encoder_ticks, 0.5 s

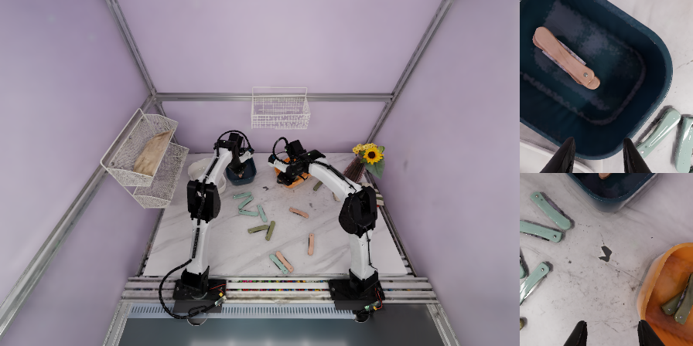R joints 28 122 114 -55 -11 -29, 442 -31 149, 29 39 -87, 86 -51 6, 39. L joints -13 135 132 -69 0 32, 518 184 116, 30 -7 -95, -69 -71 -16, 39. Camera -120 68 885, 63 0 -78, 0 -100 0
2364,3430,3342,1424,1920,1715,39,1896,3587,3554,1261,2043,2414,39

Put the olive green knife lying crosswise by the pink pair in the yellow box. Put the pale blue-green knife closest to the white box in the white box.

2541,3367,3157,1443,1842,1502,40,1861,3546,3462,1126,2033,2725,40
